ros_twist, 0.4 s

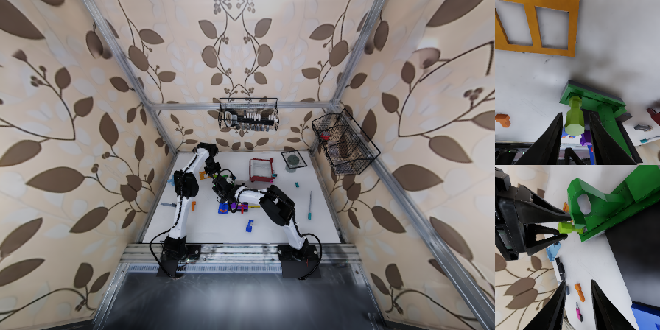R 336 148 97, 54 55 -64, -34 -55 -76, 34. L 442 172 72, -15 -12 -98, 42 -91 5, 36. Camera -140 -64 896, 64 2 -77, 1 -100 -2

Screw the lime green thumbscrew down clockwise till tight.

right_twist: {linear: {x: 0.000, y: 0.000, z: 0.000}, angular: {x: 0.00, y: 0.00, z: 0.00}}
right_gripper: {position: 0.034}
left_twist: {linear: {x: 0.001, y: 0.001, z: 0.001}, angular: {x: -0.01, y: -0.01, z: 0.00}}
left_gripper: {position: 0.000}
